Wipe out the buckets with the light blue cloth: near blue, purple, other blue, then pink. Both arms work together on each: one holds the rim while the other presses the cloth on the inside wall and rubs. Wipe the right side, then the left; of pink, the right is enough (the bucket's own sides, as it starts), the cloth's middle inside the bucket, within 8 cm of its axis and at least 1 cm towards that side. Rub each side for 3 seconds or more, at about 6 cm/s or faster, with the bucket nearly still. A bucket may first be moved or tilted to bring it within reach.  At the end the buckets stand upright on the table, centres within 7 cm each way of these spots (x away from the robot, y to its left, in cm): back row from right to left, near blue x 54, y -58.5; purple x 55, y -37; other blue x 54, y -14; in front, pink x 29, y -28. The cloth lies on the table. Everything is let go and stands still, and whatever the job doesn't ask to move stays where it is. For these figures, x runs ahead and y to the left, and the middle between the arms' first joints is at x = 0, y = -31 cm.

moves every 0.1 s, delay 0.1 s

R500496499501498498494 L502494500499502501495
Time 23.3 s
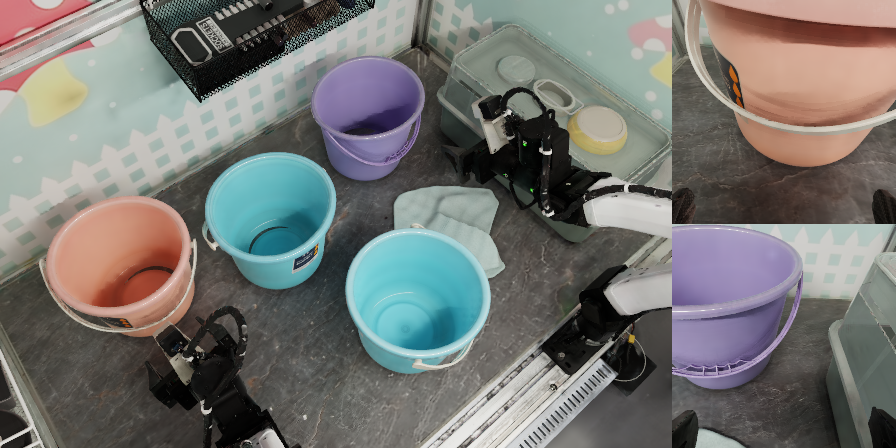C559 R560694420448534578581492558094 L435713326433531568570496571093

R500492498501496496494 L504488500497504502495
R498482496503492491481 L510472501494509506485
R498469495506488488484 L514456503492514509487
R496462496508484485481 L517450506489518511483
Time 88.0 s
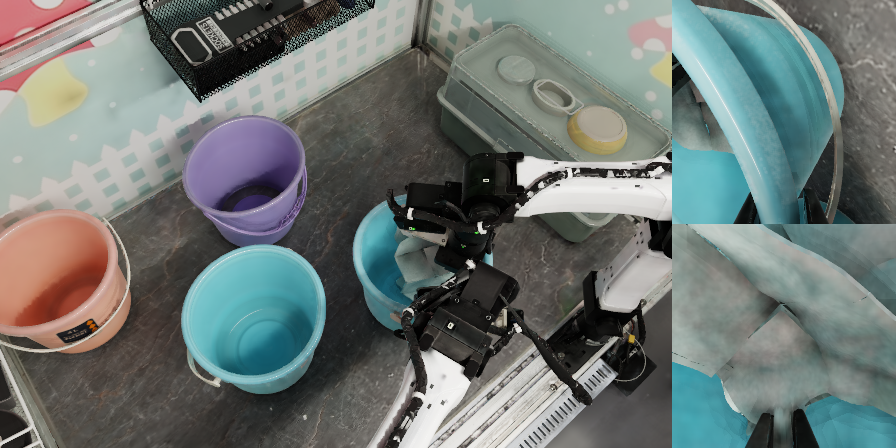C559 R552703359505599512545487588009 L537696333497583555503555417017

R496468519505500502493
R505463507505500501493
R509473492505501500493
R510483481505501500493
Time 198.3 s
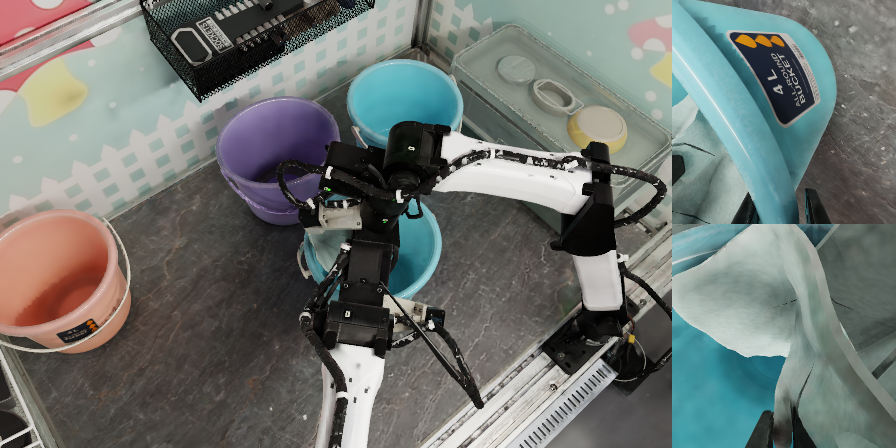C559 R511694361481598504499496600009 L511696337506586551487551415019

R509523494
R509499485503501505493
R513479480504502506493
R511465485503503504493
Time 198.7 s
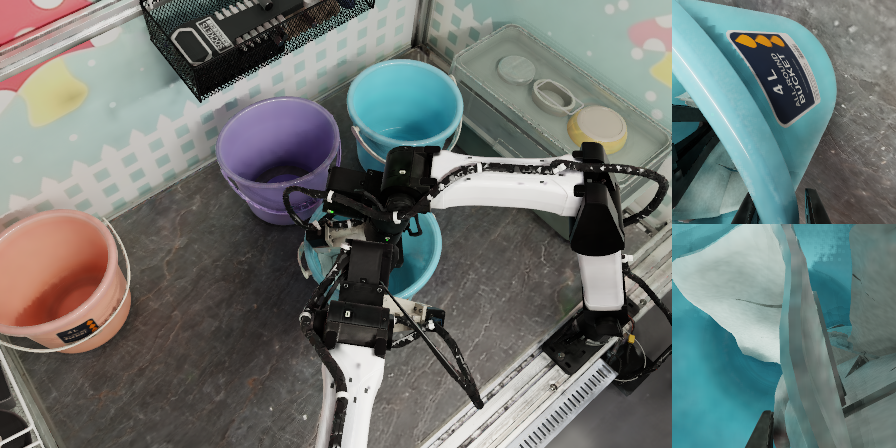C559 R515706359486599503498497600009 L511696337506586551487551415019

R508457493502504502493
R497458509502504502493
R490463520502504501493
R493490529502504498493
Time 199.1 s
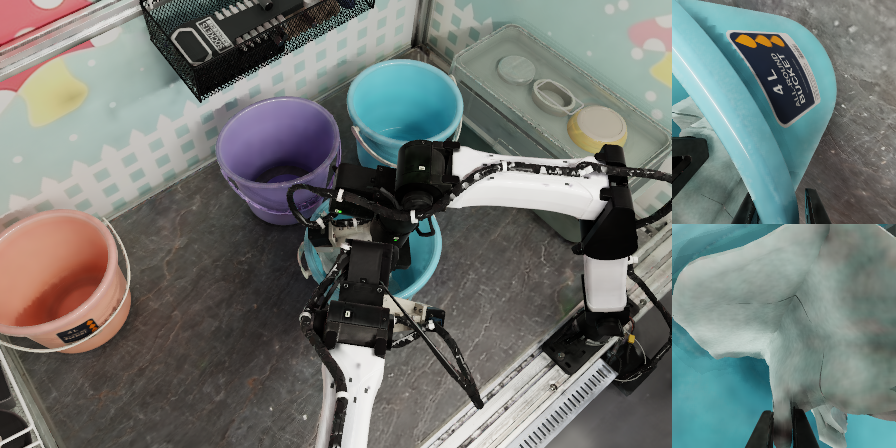C559 R514694355480598503497496600009 L511696337506586551487551415019

R501514535501503494493
R511529524501502494493
R511533511501501496493
R512525495
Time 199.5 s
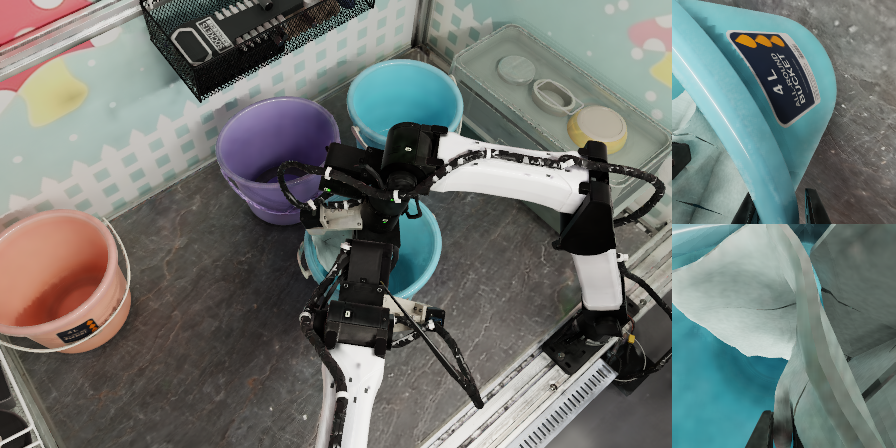C559 R513699362485599503499497600009 L511696337506586551487551415019

R510505485503501504493
R511478482504502507493
R514465481503502505493
R506459494502504503493
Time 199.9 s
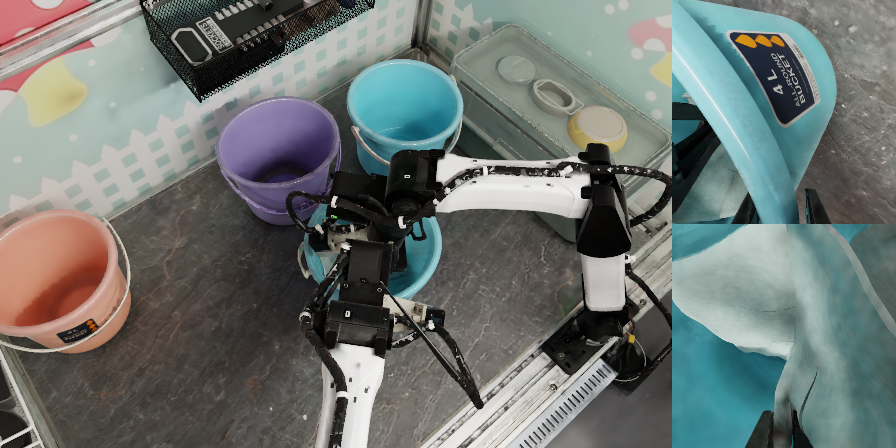C559 R516706358486599503497497600009 L511696337506586551487551415019

R498455506502504502493
R491463520502504501493
R490483530502504499493
R502513532501504494493
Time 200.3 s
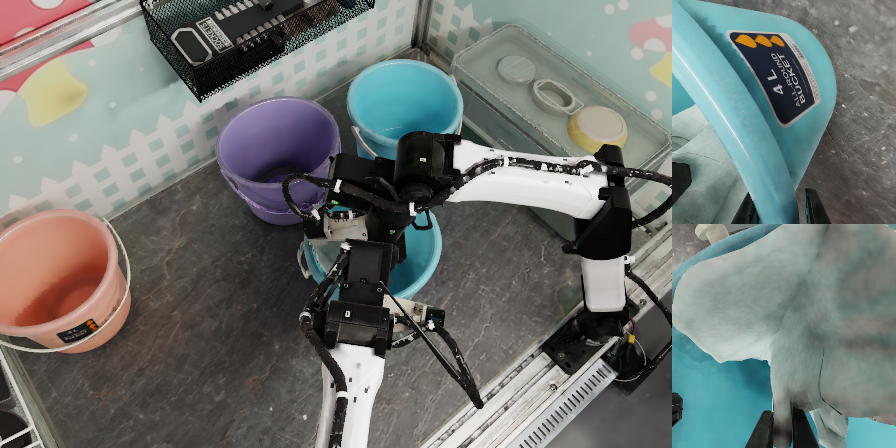C559 R512693355478598503497496600009 L511696337506586551487551415019

R510529529501502493493
R512530510501501496493
R510528497
R510506486503501504493
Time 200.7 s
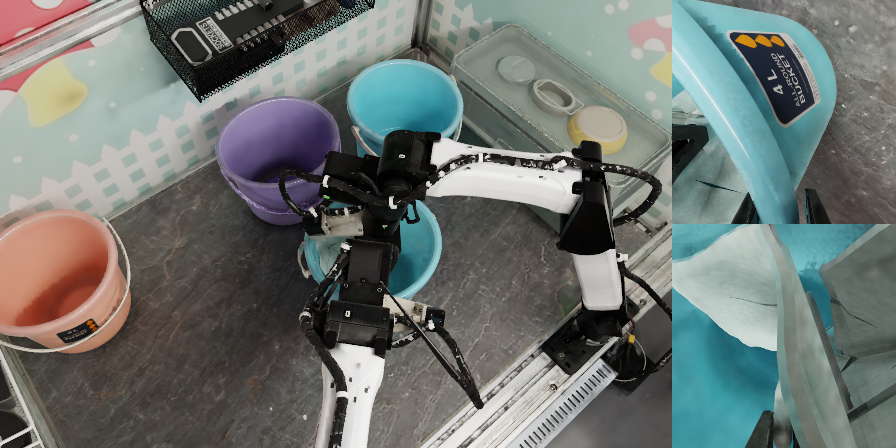C559 R514701362487599502499497600009 L511696337506586551487551415019

R512483480504502507493
R510466483503502505493
R509458490502504503493
R498457507502504502493
